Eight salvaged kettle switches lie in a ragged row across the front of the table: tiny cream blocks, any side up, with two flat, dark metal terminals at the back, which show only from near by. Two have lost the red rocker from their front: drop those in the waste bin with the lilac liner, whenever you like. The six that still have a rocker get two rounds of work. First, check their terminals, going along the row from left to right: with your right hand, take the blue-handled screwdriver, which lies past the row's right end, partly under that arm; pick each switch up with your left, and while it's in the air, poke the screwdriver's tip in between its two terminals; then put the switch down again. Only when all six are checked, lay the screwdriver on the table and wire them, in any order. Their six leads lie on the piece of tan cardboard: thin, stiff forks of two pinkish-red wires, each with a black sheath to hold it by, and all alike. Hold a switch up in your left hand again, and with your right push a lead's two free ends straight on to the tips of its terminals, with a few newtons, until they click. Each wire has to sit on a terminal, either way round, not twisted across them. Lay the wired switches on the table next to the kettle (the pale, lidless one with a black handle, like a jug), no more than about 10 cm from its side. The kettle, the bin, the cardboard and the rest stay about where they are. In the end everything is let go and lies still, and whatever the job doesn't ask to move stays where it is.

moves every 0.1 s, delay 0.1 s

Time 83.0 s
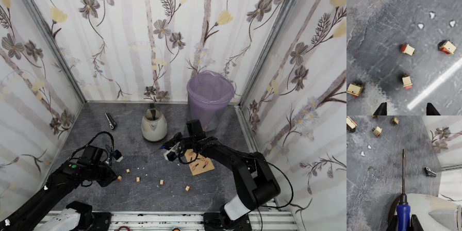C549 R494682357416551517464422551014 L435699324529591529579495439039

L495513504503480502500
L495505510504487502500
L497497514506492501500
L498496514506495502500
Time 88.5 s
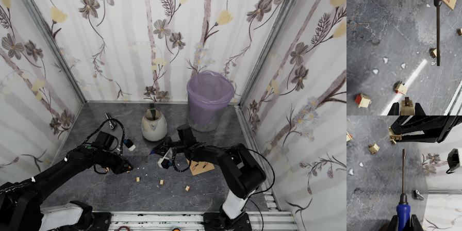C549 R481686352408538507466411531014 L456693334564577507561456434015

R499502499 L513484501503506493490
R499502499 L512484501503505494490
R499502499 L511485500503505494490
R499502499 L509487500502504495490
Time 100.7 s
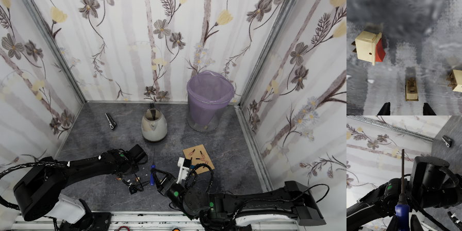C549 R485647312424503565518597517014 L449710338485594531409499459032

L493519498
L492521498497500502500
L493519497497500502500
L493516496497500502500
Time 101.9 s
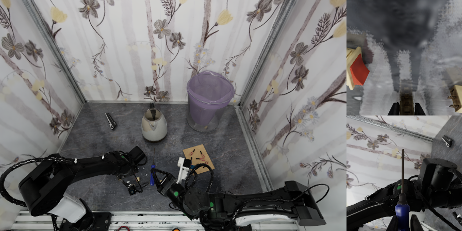C549 R485647312424503565518597517014 L447715338483594529409497459014

L500502499499500499487
L500502499
L500502498
L500502498
L500502498
L500502498
L500502498
L499502498
L499502498
R498500501497500501490 L500488498
R495500502494500503490 L500473498
R493500502492500505490 L504457501498496491490
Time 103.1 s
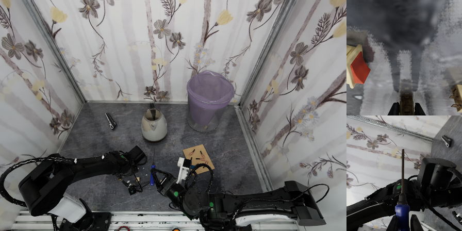C549 R484649312424505565519597515014 L447713337484595527409496459014

R492496502490499507490 L511442507498492481490
R491491501490499510490 L516440511498488469490
R490489500489498511490 L519446508496488461490
R488490502487498512490 L522452504496490456490
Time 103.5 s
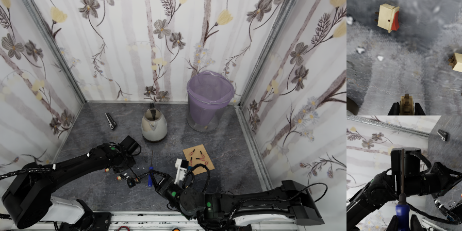C549 R482651311423508563515599507014 L448698341507596526418521447014

R486490504485498513490 L528451505498493453490
R484490505483498514490 L535448508502498451490
R483491504482497514490 L538447511505501450490
R483492504482497515490 L539447511507507450490
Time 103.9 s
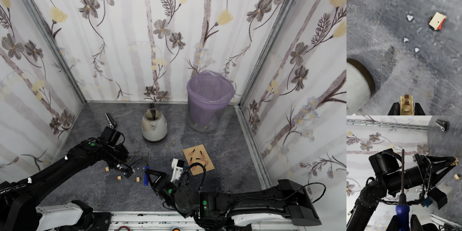C549 R477651312421510560506600493014 L453686344545585529439553441014

R483491504482497515490 L539444512510511450490
R487491507486498512490 L540438513513517451490
R491489509491499510490 L540432513516521452490
R494489512495499508490 L539429510519527454490
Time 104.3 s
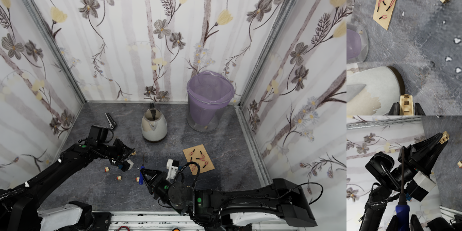C549 R474652314419512558501598481014 L461674349578555529463579451014

R494490512497499506490 L536430506519532457490
R493488513498499506490 L530436492516527468490
R493486512499499507490 L525440480514521478490
R494483509499500508490 L518450479511514486490
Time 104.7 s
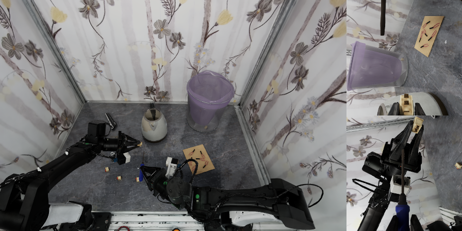C549 R473655317420515558502598479014 L467663351594529517479591464014

R495481505499500508490 L512464484508510491490
R496479503500500509490 L508477489504507495490
R497478503500500509490 L506484492502505497490
R498480503500500508490 L505486493502504497490
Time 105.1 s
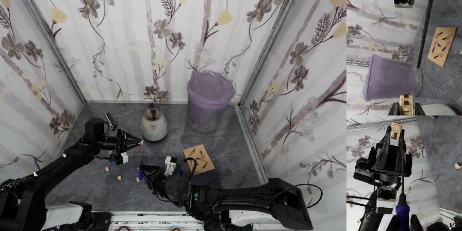C549 R473655317419514557502598478014 L469658348596523514482594470014

R498481504500500508490 L505486494502504497490
R498483504500501507490 L504486495503503497490
R499487502500501505490 L503488497503502498490
R500493501 L502490499503501499490
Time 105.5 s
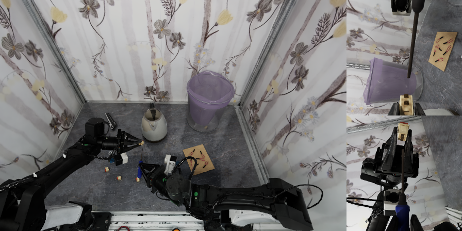C549 R472650318419509558495598478014 L470655346597521511483594471014

L501494501
L500496502
L500497502
L500499502
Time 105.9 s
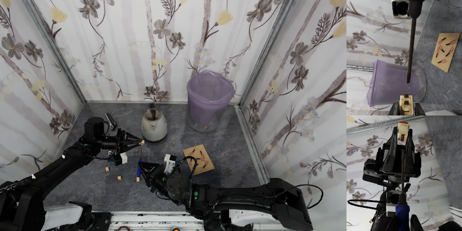C549 R472650318419509558495597478014 L470654346597521511483594472014

hold
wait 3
R498500502
R496499504
R495498506500501499490
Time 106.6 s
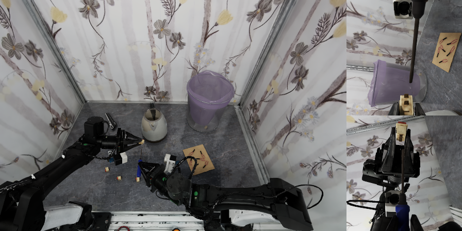C549 R472649319419508558495597478014 L470654346597520511483595472014

R494499506
R494502506500501498490
R496505507500502498490
R496505505
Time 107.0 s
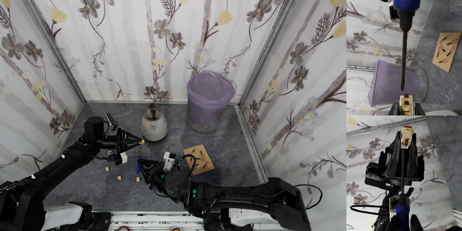C549 R471649321420509560494597478014 L470654346597520511483595473014

R497503503
R498500501
R498499501
R498499501
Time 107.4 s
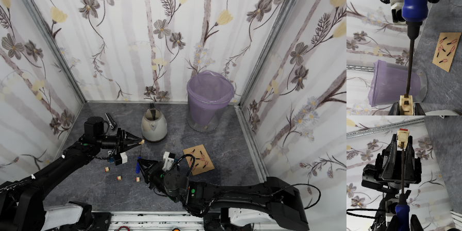C549 R471650322420509560495597478014 L470654346597520511483595473014

R498500500
hold
hold
hold
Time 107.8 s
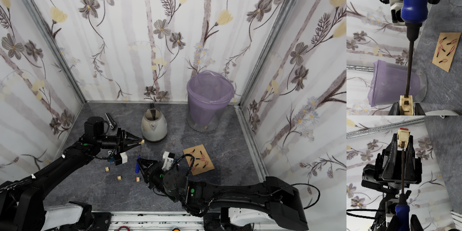C549 R470650322421509560495597478014 L470654346597521511483595473014

hold
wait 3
R500501502
R499501504500501499490
R499501505
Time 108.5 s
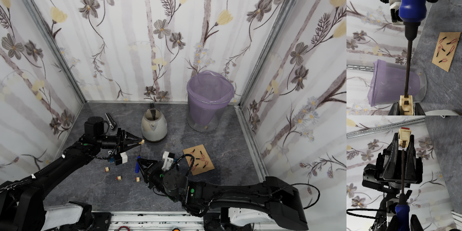C549 R470650322421509560495597478014 L470654346597521511483595472014

R499501506
R500500506500501499490
R500500505
R500499504
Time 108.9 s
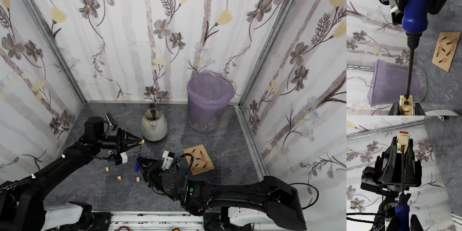C549 R470650323422510561495597478014 L470654346597521511483595472014

R501500502
R501501502
hold
hold
hold
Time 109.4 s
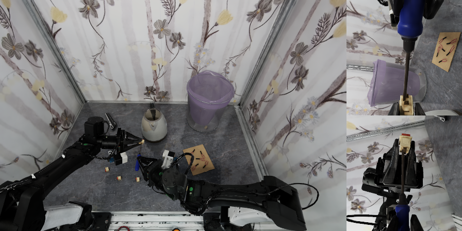C549 R470650324422510562495597478014 L470654346597521511483595472014

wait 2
R499501498
R499502496
R499502495
R500503496
R500503496
R500503496
R500503496
R500503497
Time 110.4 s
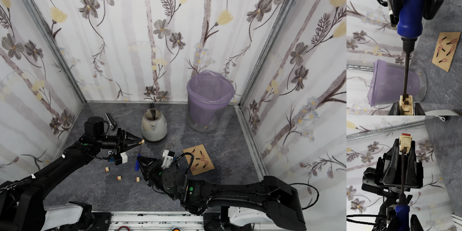C549 R470650324421510561495598478014 L470654346597521511483595472014

R500503498
R501503499
R501503500
R501503500
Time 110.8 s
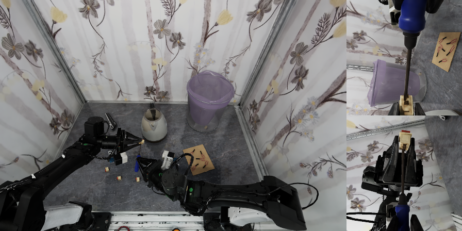C549 R470650323421510561495598478014 L470654346597521511483595472014

R501503500
R501503500
R500503500
R500503500
R500503500
R500503500
R500503500
R500503500
R500502500
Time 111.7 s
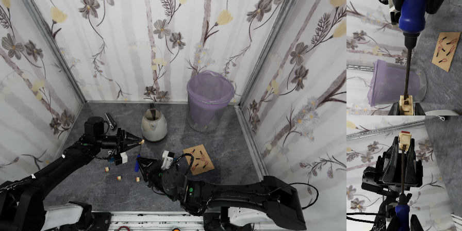C549 R470650323422510561495598478014 L470654346597521511483595472014

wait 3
R500499496
R500498491
R505498484501498497490 L497506506496497501490
R511497481502498495490 L494513512492495503490
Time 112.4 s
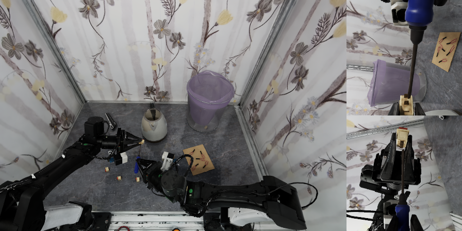C549 R469651320421511560497598478014 L470654347597521511483595472014

R520497487509494484490 L491521509478488507490
R526499495515490473490 L489525505467481512490
R528505499520485463490 L486527499459476516490
R527510499521481457490 L484527495455473518490
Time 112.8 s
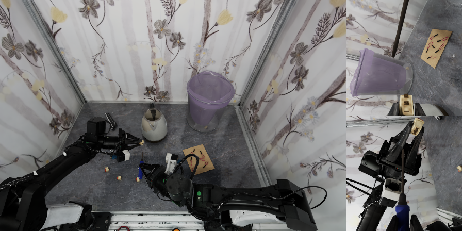C549 R476650317420520556516598489014 L468661350593533517480583447014

R526511496521476455490 L482529492454472520490
R528512494520472455490 L482533489453472522490
R532515493518468455490 L480535487454471525490
R535516491515465455490 L479537486455471527490
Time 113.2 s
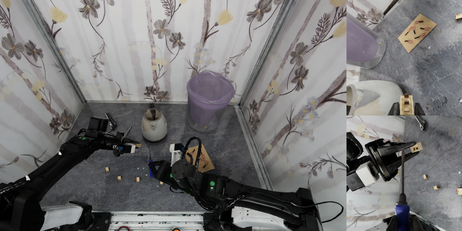C549 R486654320424547544559579517014 L464669349576562519486545412014

R539516489512460458490 L477540484457472530490
R542516487508456460490 L475540483460472532490
R539518486503458468490 L474537482464473535490
R534517482499460476490 L473535481468474537490
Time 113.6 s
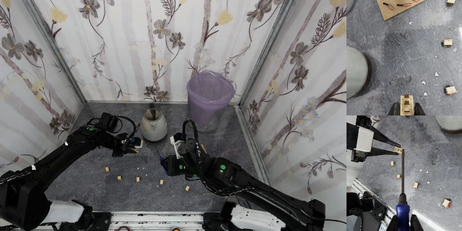C549 R498658323435572527574551544014 L460680347550586506502506400014

R522511478497470487490 L472533482472476540490
R511502479498479494490 L470533481476477542490
R503495482499486499490 L469532482481480544490
R500491488499491502490 L468530482485482546490
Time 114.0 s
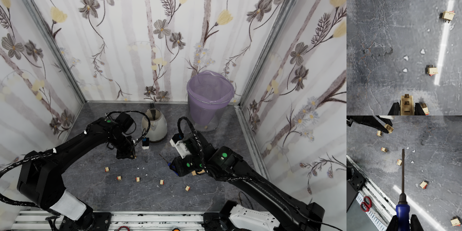C549 R503662319440579514570544556014 L455690344514599491521488403014

R499490492499495503490 L468528483491485548490
R498489494499496503490 L468526485496488549490
R498490496499498503490 L469529487498491537490
R499494498 L470531490500493524490
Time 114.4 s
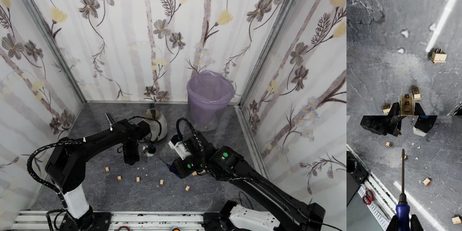C549 R503660318438577511567546559014 L452700341479597485532492406014

R501498499 L474530493500495514490
L479531493499497510490
L485529496499498507490
L487528496499499506490
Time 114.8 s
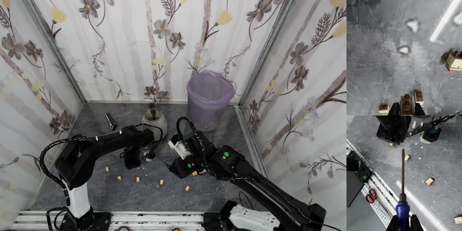C549 R503660317437577509566547558014 L449708340472595485536496407014

L487524494499499505490
L487521493498499505490
L487515493498499505490
L486510493497499505490
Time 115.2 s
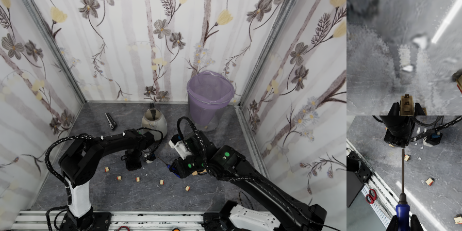C549 R503659317437577510566547558014 L449713341473595487536498407014

L485507491497499506490
L484506490497499506490
L484505489496499506490
L484505489496500506490
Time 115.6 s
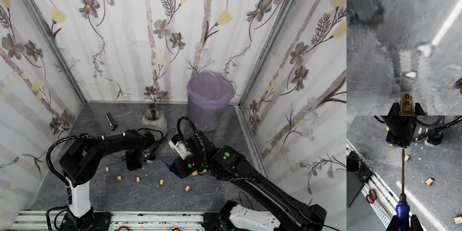C549 R503659317437577510566547558014 L448714341472595487536498407014

L487503491497500505490
L490502494497500504490
L494500495498500503490
L496500497
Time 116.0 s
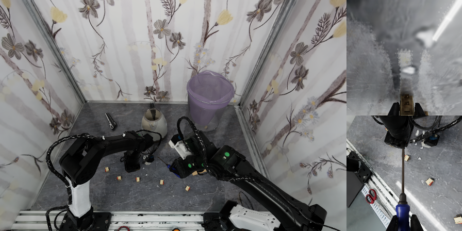C549 R503659317437577510566547558014 L446715340469594485537498407014

L498500497
L499500498
hold
hold
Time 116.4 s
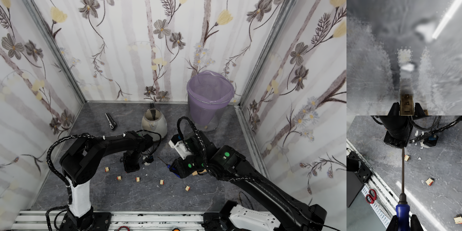C549 R503659317437577510566547558014 L445715339468593485537497407014

L500500499500500500519
L500500500500500500519
L500500500500500500516
hold
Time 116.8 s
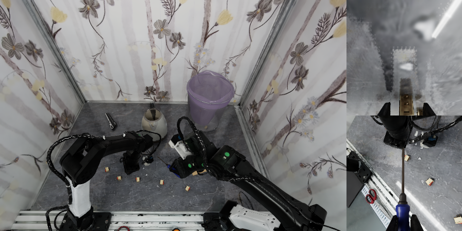C549 R503659317437577510566547558014 L445715339468593484537497407032

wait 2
L503488500
L506476500
L508466500500499490500
L512459502502498480500
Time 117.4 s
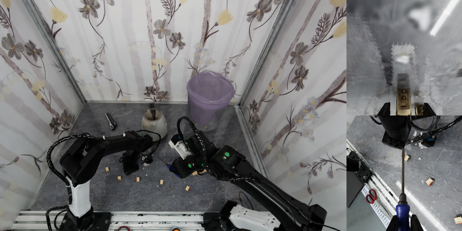C549 R503659317437577510566547558014 L445712338467593482537496407032

L514458498504498468511
L515462494505500461511
L517472487507505458506
L524478487510508456500
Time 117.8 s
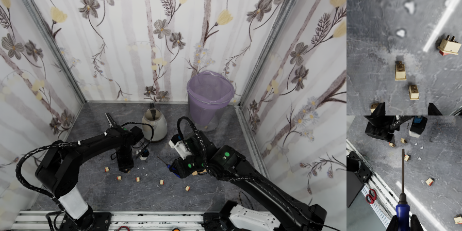C549 R503659317437577510566547558014 L444701335495599485540488409042

L530485488514512455500
L533489491518514455500
L533495496522516457500
L533498501525516458500
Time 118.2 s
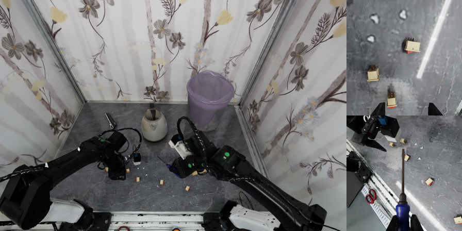C549 R503659317437577510566547558014 L447702325533594493528484405043

L531503508523514467500
L530506512520511475500
L527498517516509482500
L523491519514507486500
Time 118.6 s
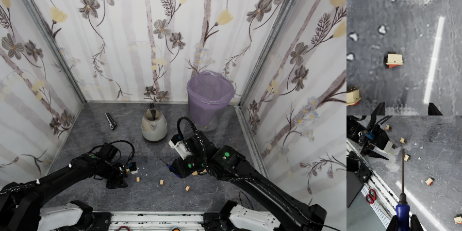C549 R503659317437577510566547558014 L450708322547588499520488403043

L520486518512506488500
L517487515510505490500
L515488512508505491500
L514488510507504492500
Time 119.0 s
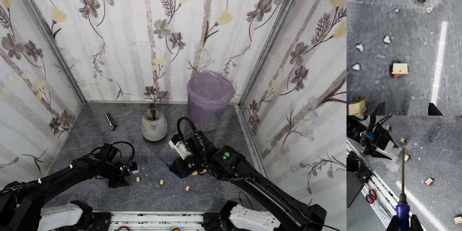C549 R503659317437577510566547558014 L452707325552586502518492402043

L512490509506504493500
L509492507505502495500
L506494506504501497500
L503496504503501498500
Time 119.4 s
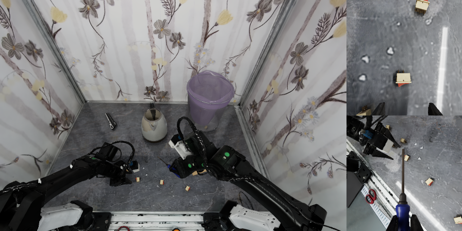C549 R503659317437577510566547558014 L454705327556583504515495401043

L501497502
L500498501
hold
hold
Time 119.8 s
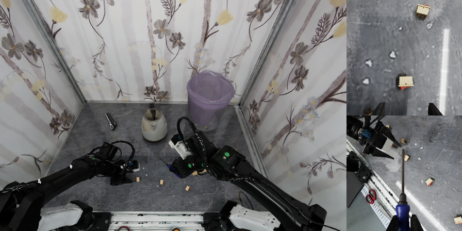C549 R503659317437577510566547558014 L455704327557582505515496401043

hold
hold
L505508501500499501500
L510514501
L510516501499498501500
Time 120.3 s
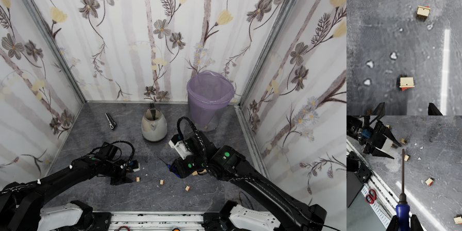C549 R503659317437577510566547558014 L457705327558581505513497401043

L506520501498496502500
L504519504499495502500
L504518504500496502500
L503517504500496503500
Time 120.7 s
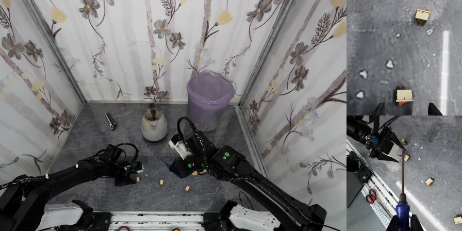C549 R503659317437577510566547558014 L460709327558581505513496401043

L502515504500496503500
L500513503500496503500
L499513502500496503500
L499514501499497503500
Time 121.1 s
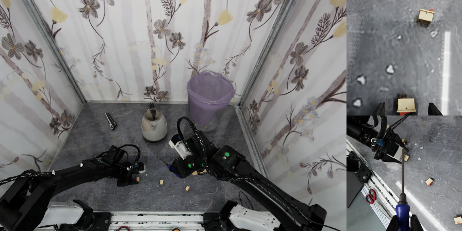C549 R503659317437577510566547558014 L461711328558581506514497401043

L500515501499497503500
L499514501499497503500
L497511501499497503500
L496509501500497503500
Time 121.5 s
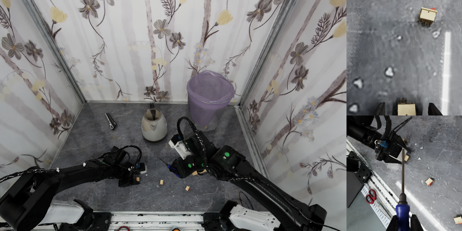C549 R503659317437577510566547558014 L462712328558581506515496401043

L496508500499497503500
L495508500499497503500
L495508499499498503500
L496508499499498503460
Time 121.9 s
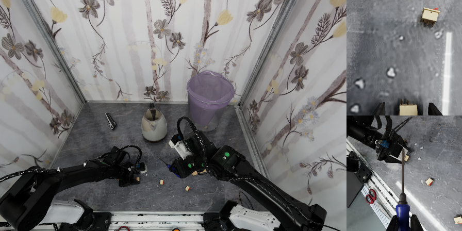C549 R503659317437577510566547558014 L462713329558581506516497401043

L497505499499499502460
L499502500500499501480
L498502499500500501481
L499502499500500501481
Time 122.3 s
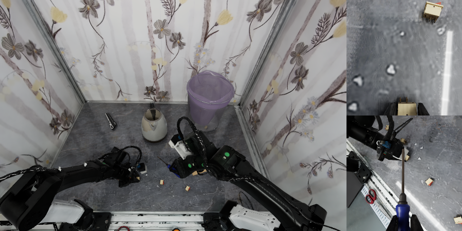C549 R503659317437577510566547558014 L462714329557582507517497401021

L498502499499500501481
L498502499
L498502499
L498502499
L498502499
L499502499
L499502498
L499502499
L498502499
R499503502500496500490 L498488499
R498506504500493501490 L498475499
R496511506499488502490 L498458502507504496490
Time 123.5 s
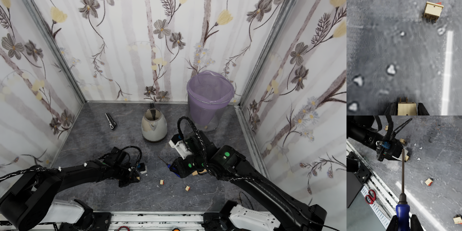C549 R503660319437577511566547558014 L461714328555583506517495402021

R492514506498483503490 L501441510517508490490
R490517506498477504490 L503436515531515483490
R488516505499474506490 L505437515539520480490
R485514504499474507490 L507442515546525481490
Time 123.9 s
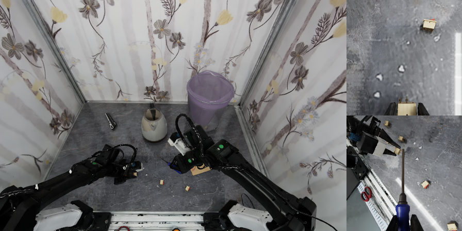C549 R503667324436577498557549566014 L459696332565572523509522403021

R482510503500475507490 L508446513550527482490
R479504502500479507490 L511443516555528485490
R477498503501482508490 L513438517560529486490
R477495503501487507490 L524441510550525489490
